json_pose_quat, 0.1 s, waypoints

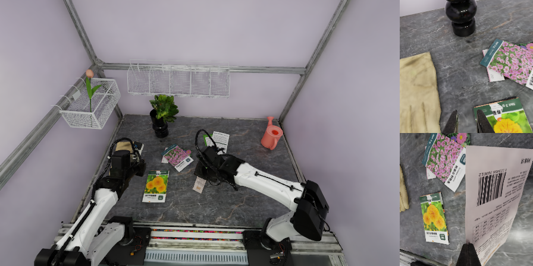R 242 -4 159, 39 40 -83, -15 -86 -48, 1. L 296 281 154, 79 -6 -61, -18 -97 -14, 17. Camera -127 2 867, 65 0 -76, 2 -100 2
{"right": {"position": [0.242, -0.004, 0.159], "rotation": [0.233, -0.949, 0.120, -0.177], "gripper": 0.001}, "left": {"position": [0.296, 0.281, 0.154], "rotation": [0.021, -0.889, 0.113, -0.443], "gripper": 0.017}}

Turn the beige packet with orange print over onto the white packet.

{"right": {"position": [0.251, 0.083, 0.187], "rotation": [0.448, -0.876, 0.106, -0.148], "gripper": 0.000}, "left": {"rotation": [0.024, -0.888, 0.113, -0.444], "gripper": 0.018}}
